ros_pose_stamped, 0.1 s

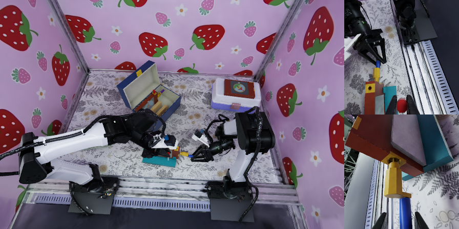R 133 -140 56, -32 87 -38, 68 -8 -73, 33. L 86 -19 215, -15 -72 -68, -98 21 0, 11. Camera -194 -42 911, 56 1 -83, 4 -100 1
right_pose: {position: {x: 0.1332, y: -0.1399, z: 0.0560}, orientation: {x: -0.730, y: -0.400, z: -0.084, w: 0.548}}
right_gripper: {position: 0.0325}
left_pose: {position: {x: 0.0862, y: -0.0190, z: 0.2154}, orientation: {x: 0.575, y: -0.714, z: 0.252, w: 0.311}}
left_gripper: {position: 0.0111}

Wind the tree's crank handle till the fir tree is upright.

right_pose: {position: {x: 0.1414, y: -0.1380, z: 0.0561}, orientation: {x: -0.728, y: -0.406, z: -0.106, w: 0.542}}
right_gripper: {position: 0.0318}
left_pose: {position: {x: 0.0862, y: -0.0188, z: 0.2152}, orientation: {x: 0.575, y: -0.714, z: 0.252, w: 0.311}}
left_gripper: {position: 0.0000}
